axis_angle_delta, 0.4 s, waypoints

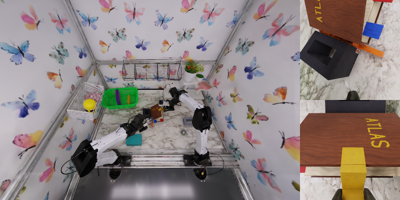R 390 -80 128, -4 52 -85, 100 6 -1, 22. L 258 102 131, 60 -35 -72, -78 -45 -44, 0. Camera -124 59 888, 64 0 -77, 0 -100 0

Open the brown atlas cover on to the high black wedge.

right position: 0.1 4.3 4.5; rotation: 1.00 0.01 -0.03 8.7; gripper: 2.1
left position: 1.2 8.9 4.4; rotation: -0.43 0.17 0.89 31.7
